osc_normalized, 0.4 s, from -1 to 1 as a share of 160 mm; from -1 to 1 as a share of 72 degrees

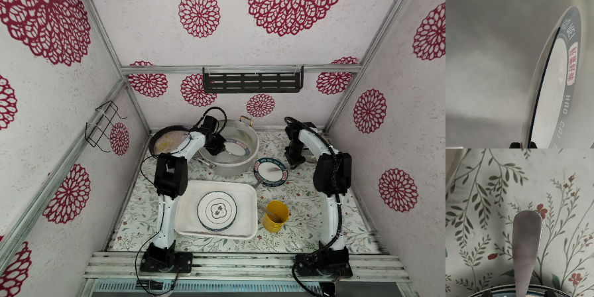R 439 -268 64, -4 -9 -99, -99 -16 6, 33. L 512 89 103, 33 -46 -82, 51 -65 57, 4. Camera -122 61 857, 64 3 -76, 2 -100 -2

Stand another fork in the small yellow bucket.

[-0.002, 0.001, -0.059, -0.001, -0.002, 0.002, 0.28, 0.000, 0.000, 0.000, 0.000, 0.000, 0.000, 1.00]
